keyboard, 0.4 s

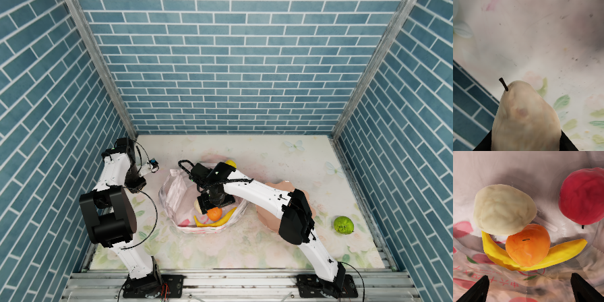R -40 783 380, -8 99 8, 92 4 38, 85. L -381 777 467, -19 98 10, 72 21 -66, 54. Camera 886, 0 76 65, 100 0 0

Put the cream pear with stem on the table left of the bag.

R> a4 f26 w1 x1 L> f3 x7
